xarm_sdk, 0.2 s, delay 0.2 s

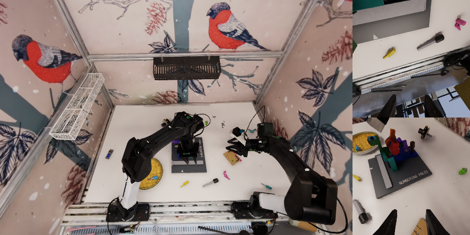R 278 -213 164, 34 74 -58, 90 -44 -3, 35. L 189 -7 172, -41 -22 -89, -10 -95 28, 36. Camera -119 63 883, 64 0 -77, -2 -100 -1
right.set_servo_cartesian([278.3, -213.3, 164.2, -177.2, -54.4, 61.7])
right.set_gripper_position(335)
left.set_servo_cartesian([188.6, -7.2, 172.0, 162.4, 21.5, -12.6])
left.set_gripper_position(345)

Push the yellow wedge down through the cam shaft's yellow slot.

right.set_servo_cartesian([281.9, -209.6, 180.6, -179.1, -58.4, 63.2])
right.set_gripper_position(338)
left.set_servo_cartesian([173.4, -5.5, 127.8, 170.0, 15.7, -30.9])
left.set_gripper_position(350)
